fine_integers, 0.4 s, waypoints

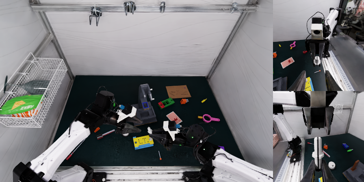R 144 -22 254, 20 98 -2, 98 -20 -4, 11. L 159 38 304, -20 -95 -24, -98 20 2, 40. Camera -121 56 877, 64 -1 -77, -1 -100 1
14427,-2236,25405,-13859,-10913,-13201,1145,15930,3839,30372,12244,-14732,9340,3980

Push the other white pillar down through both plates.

14422,-2241,25194,-13945,-10925,-13119,0,15075,-10,29942,12330,-14912,9434,3927
